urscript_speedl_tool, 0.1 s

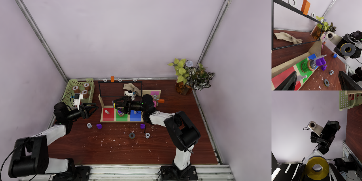R -122 646 427, -100 -6 6, -7 99 -13, 39. L -261 691 442, 86 8 50, 44 -58 -68, 73. Camera 900, -1 77 63, 100 1 0

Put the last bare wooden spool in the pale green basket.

speedl(in_tool([-0.001, -0.003, 0.001, 0.00, 0.00, 0.00]), a=5) # right
rq_move(255) # right
speedl(in_tool([-0.044, 0.144, 0.025, -0.40, 0.19, -0.07]), a=5) # left
rq_move(51) # left
